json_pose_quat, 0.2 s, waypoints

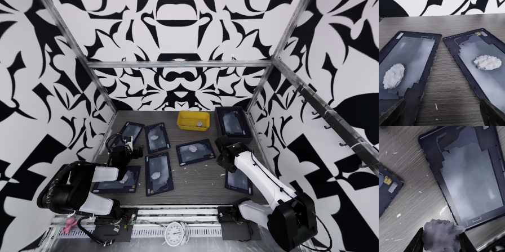R 220 -269 107, 17 -18 -97, -61 -79 4, 42. L 374 295 52, 88 -3 -47, -4 -100 -2, 94. Camera -49 -55 801, 62 -1 -78, -1 -100 1
{"right": {"position": [0.220, -0.269, 0.107], "rotation": [0.060, 0.940, -0.317, 0.111], "gripper": 0.042}, "left": {"position": [0.374, 0.295, 0.052], "rotation": [0.001, 0.857, -0.024, 0.515], "gripper": 0.094}}

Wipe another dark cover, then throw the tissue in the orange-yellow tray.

{"right": {"position": [0.270, -0.249, 0.118], "rotation": [0.050, 0.944, -0.285, 0.161], "gripper": 0.000}}
